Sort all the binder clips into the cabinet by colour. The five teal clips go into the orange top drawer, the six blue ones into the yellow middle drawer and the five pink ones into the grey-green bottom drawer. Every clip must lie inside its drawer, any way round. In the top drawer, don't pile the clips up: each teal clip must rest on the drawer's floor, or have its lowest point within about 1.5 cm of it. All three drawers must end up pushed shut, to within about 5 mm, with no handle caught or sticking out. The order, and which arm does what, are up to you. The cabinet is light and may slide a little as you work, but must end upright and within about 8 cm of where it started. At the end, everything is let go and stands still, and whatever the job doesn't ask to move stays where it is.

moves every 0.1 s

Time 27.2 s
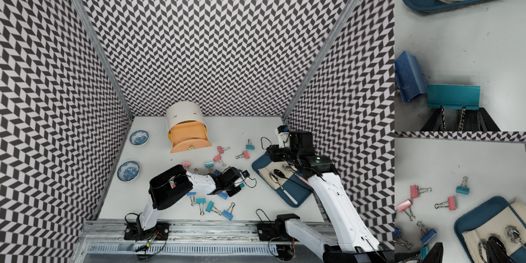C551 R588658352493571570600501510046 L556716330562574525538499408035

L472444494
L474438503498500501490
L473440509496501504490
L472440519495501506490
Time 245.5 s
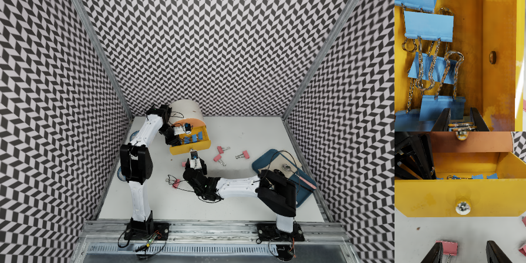C551 R494684355479530593598499522046 L477686377542591500522490403020

L503474500
L505463504501498500490
L507462505499496500490
L507475500494489500490
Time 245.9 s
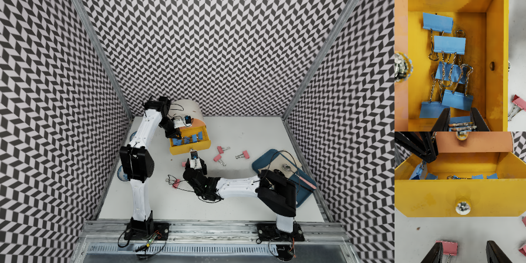C551 R494684355479530593598499522046 L478675381543590507523497403020

L507486496491482500490
L506493494489476499490
L506493498491474499490
L506490501493472498490
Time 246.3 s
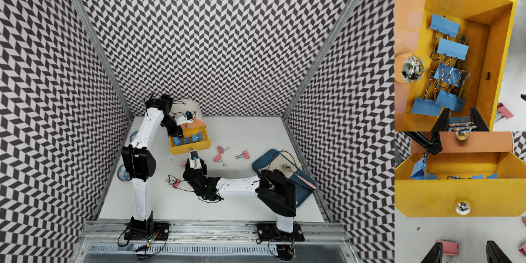C551 R494684355479530593598499522046 L481672381542590507543487411020

L506488503496472497490
L506486504497471496490
L505483503498471496490
L506480504499471495490
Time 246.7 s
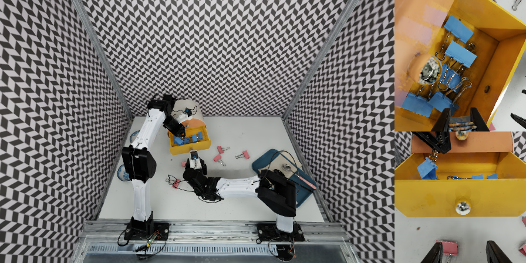C551 R494684355479530593598499522046 L483672383542590512565480426020

L506480504499472495490
L505482504498472495490
L505484504497472495490
L504486503496472495490
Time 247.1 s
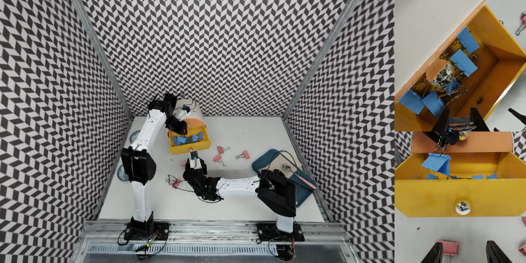C551 R494684355479530593598499522046 L485670385541589518580473447020

L503486502496472495490
L503485502496472495490
L503484502496472495490
L503484502496472495490
